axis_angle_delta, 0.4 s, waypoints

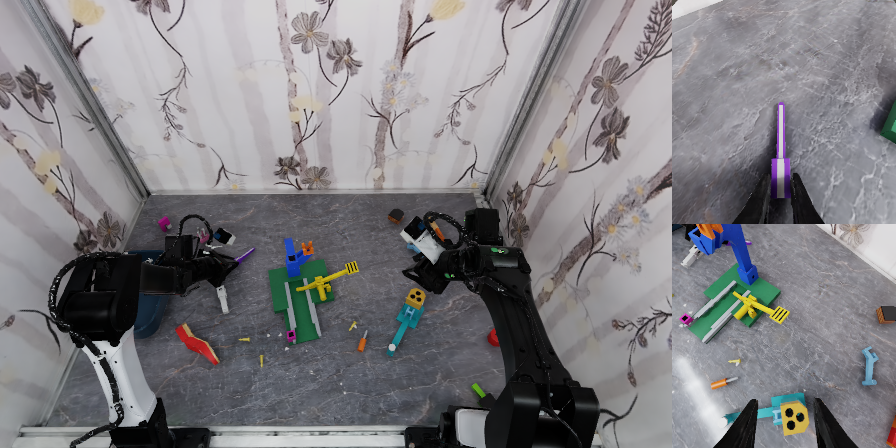R 314 -233 220, 45 54 -71, 77 -63 0, 38. L 457 235 22, 60 -50 -62, -64 -77 0, 13. Camera -128 -65 903, 64 0 -77, 0 -100 0

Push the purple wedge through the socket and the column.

right position: 0.0 0.0 0.0; gripper: 3.8
left position: -1.3 -0.4 5.2; rotation: 0.28 0.04 -0.96 7.0; gripper: 0.0
